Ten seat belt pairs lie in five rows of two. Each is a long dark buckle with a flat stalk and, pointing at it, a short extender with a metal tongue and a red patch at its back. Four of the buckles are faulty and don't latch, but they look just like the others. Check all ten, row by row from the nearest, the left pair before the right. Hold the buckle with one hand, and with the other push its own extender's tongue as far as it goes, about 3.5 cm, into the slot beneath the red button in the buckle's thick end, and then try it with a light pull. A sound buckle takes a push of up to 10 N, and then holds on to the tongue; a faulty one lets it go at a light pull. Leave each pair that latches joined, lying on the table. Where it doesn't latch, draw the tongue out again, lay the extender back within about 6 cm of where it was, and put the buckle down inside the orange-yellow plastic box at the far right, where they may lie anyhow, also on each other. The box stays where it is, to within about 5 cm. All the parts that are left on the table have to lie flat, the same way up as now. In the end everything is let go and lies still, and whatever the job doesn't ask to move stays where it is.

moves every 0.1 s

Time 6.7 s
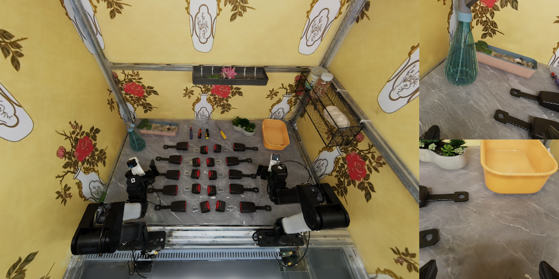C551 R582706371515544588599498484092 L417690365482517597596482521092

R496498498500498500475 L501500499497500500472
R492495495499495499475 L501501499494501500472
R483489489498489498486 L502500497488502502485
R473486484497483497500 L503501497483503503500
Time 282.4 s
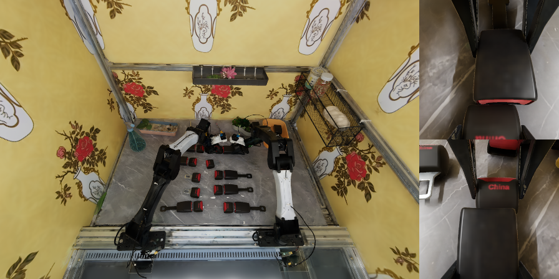C551 R534719405421561497494498600048 L516718406567574507507503400050

R498498501 L517491496502505492490
R496499500 L516491495501505493490
R496499500 L515491494501505493490
R496499500 L514491494501505494490
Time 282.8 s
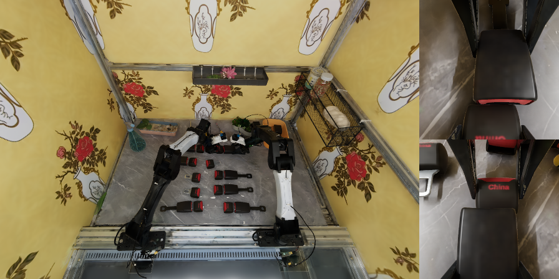C551 R535719405421562497495498600048 L516718406568573507507504400050

R495499500 L513492494501505494490
R495499500 L513491494500505495490
R495499500 L513491494500504495490
R495499500 L513491494500504495490
R494499499 L512492493500504495490
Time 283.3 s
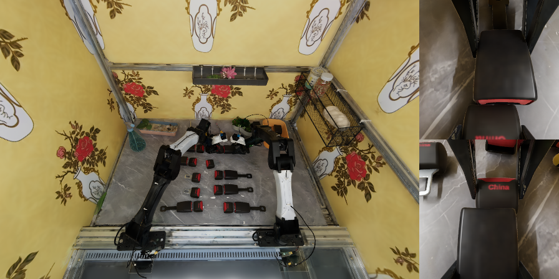C551 R535719405421562497495498600048 L517718406568573507506504400050

R494499499 L512491494500504495490
R494500499 L512492493500504495490
R494499499 L511492493500504495490
R494499499 L512491493500504495490
R495499499 L512491493500504495490
R499500500501499500490 L507493494500504496490
R503501500 L503494494500504496490
R509501500501499498490 L498495495500503497490
R514502501 L492497495499502498490
R520503501501500497490 L487498496
R525504502500500496490 L481500496499501502490
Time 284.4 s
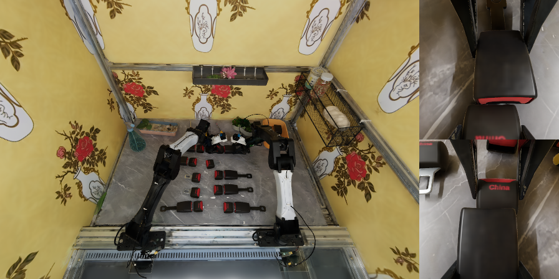C551 R536718405422562497494497600048 L517719406571570506504504400050

R527504503500500495490 L474501497498499505490
R529503505500500495490 L468502498497498507490
R529504510500500496490 L467498499497495509490
R529507511498499496490 L467495501496493509490
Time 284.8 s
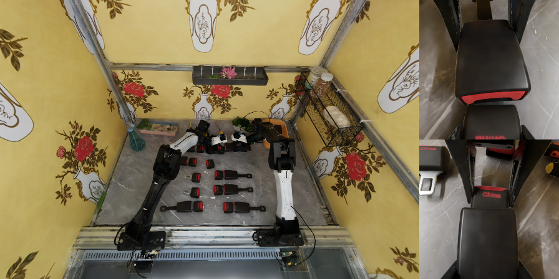C551 R537713408422563498491492599048 L518719405574568504501505400050

R529514508496500496490 L467494502496492510490
R530523503494500496490 L470495504496490510490
R529526498492501496490 L473495504496489510490
R528527500493501496490 L475495505497487510490
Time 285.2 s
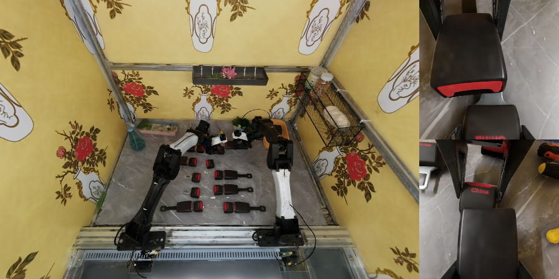C551 R538713410422563496488491599048 L518719404573568504502503400050

R527524499494501496490 L474498506498488510490
R526522498495502496490 L473501508498489510490
R526520497495502496490 L471502510499490510490
R526520498495503496490 L469502511499490510490
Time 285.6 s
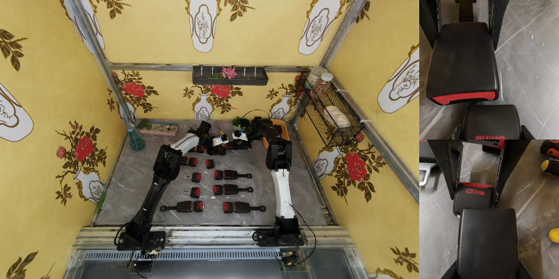C551 R538715411422563494487492599048 L520719403573568504504502400049

R526520498495503496490 L468502511499490510490
R526520499495503496490 L468502511499491510490
R526520499495503496490 L468502510499491510490
R526520499495503496490 L467502510499491510490
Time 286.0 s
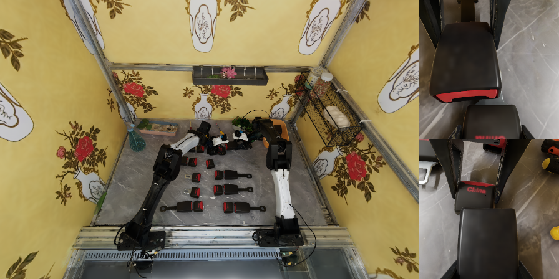C551 R540716411423563494487494599048 L520719403574568504504502400049

R523518499496503496490 L467502510499491510490
R515512498497502496490 L470502508499492510490
R505504498 L473502509499492509490
R500503498 L477502509500494507490
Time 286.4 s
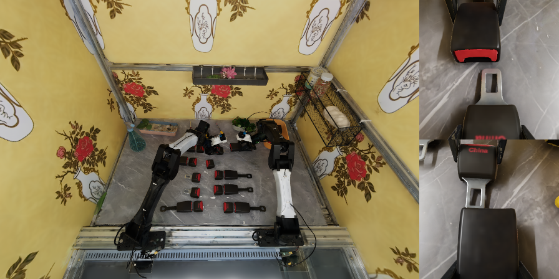C551 R546719411424565495491497600048 L516719404571571506508501400050

R497501498 L485503506500496505490
R496500498 L494503502500498503490
R496500498 L500503499
R497500499 L502502498
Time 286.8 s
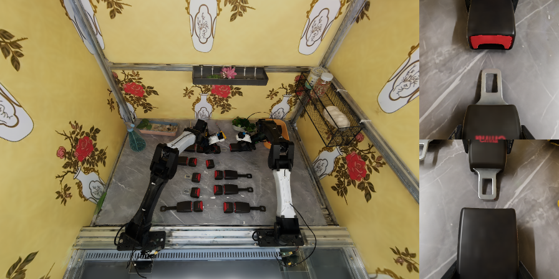C551 R545720411425566494490497599048 L512719406567573509512501401050

L503503498
L503503498
L502503498
L501502499
L501502500
L500503500
L500502500
L500502500
R498500500 L500500500
R496500500 L500497500
R494500500500499501490 L500497500
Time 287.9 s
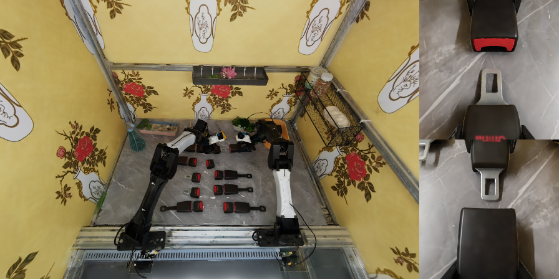C551 R545720410425566494490498599048 L512719406567573509512502401049

R492500502 L500496500
R489500502 L500496500
R487500502 L500496500
R484500502 L500496500
R486499502 L500496500
